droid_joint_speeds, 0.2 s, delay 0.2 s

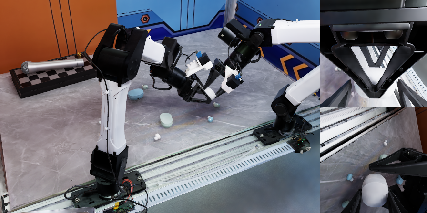R joints 34 58 42 -47 -30 -108, 147 -104 136, 6 64 -76, 49 64 58, 41. L joints -49 105 68 -28 56 43, 152 -82 119, -46 -72 -52, -89 39 25, 76. Camera -623 446 790, 71 -34 -61, -42 -91 0

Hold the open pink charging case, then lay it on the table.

[0.00, 0.00, 0.00, 0.00, 0.00, 0.00, 0.61, 0.00, -0.01, -0.01, 0.00, 0.00, 0.00, 0.42]
